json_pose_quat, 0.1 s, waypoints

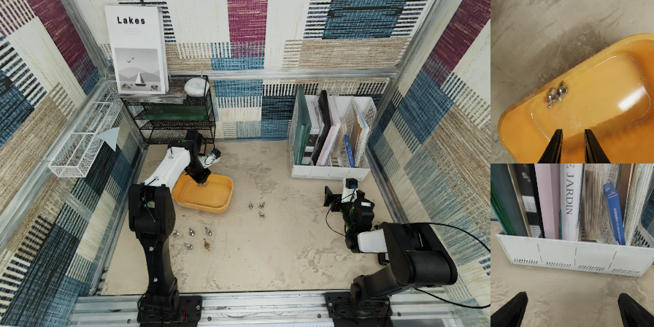R 377 -316 110, 97 -2 -22, -1 -100 3, 89. L 448 230 104, 20 -8 -98, -71 -69 -9, 24. Camera -106 52 891, 62 0 -78, -2 -100 -1
{"right": {"position": [0.377, -0.316, 0.110], "rotation": [0.016, 0.782, 0.007, 0.623], "gripper": 0.089}, "left": {"position": [0.448, 0.230, 0.104], "rotation": [0.001, -0.914, 0.391, -0.110], "gripper": 0.024}}

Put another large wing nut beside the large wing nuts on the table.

{"left": {"position": [0.479, 0.269, 0.094], "rotation": [-0.008, -0.846, 0.515, -0.137]}}
